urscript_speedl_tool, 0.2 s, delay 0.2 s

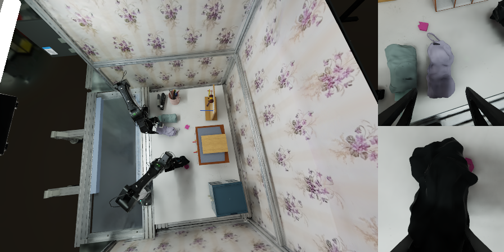R -135 1231 35, 35 93 8, 26 -1 -97, 49. L -253 1178 316, 57 82 -10, -16 -1 -99, 86. Camera 1279, 0 96 27, 100 0 0

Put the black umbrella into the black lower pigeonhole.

speedl(in_tool([0.020, -0.005, 0.036, -0.06, 0.00, 0.05]), a=5) # right
rq_move(169) # right
speedl(in_tool([0.000, 0.000, 0.000, 0.00, 0.00, 0.00]), a=5) # left
rq_move(8) # left
